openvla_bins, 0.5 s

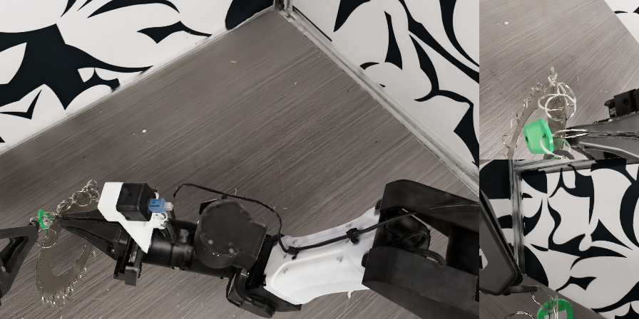R -194 73 563, -97 -22 -10, 14 -85 51, 2. L -237 85 521, 42 -34 84, 87 -13 -48, 17. Camera 753, 0 -50 -86

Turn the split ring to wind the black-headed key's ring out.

128 127 128 128 128 128 0 128 128 128 128 128 128 2
